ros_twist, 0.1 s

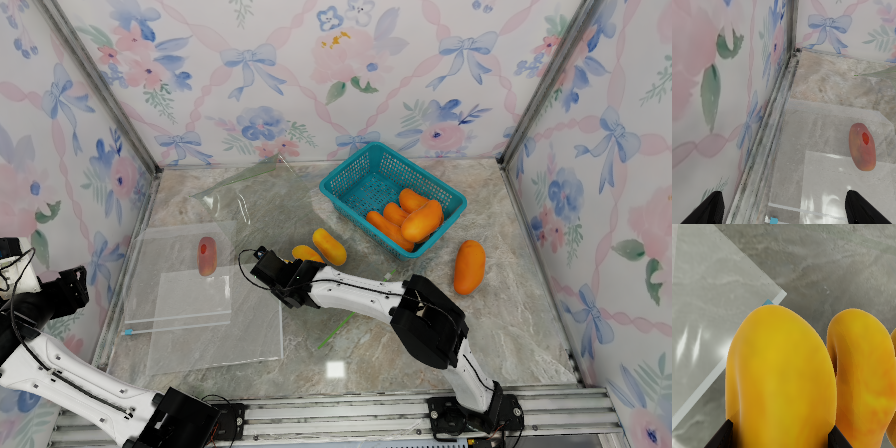R 313 101 64, 53 14 -84, 67 -68 31, 46. L 210 494 318, 82 20 -54, 25 -97 1, 74. Camera -85 -2 918, 55 -1 -84, -3 -100 -1

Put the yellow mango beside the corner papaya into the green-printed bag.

right_twist: {linear: {x: 0.003, y: 0.000, z: -0.071}, angular: {x: 0.05, y: -0.04, z: 0.02}}
right_gripper: {position: 0.042}
left_twist: {linear: {x: 0.000, y: 0.000, z: 0.000}, angular: {x: 0.00, y: 0.00, z: 0.00}}
left_gripper: {position: 0.075}
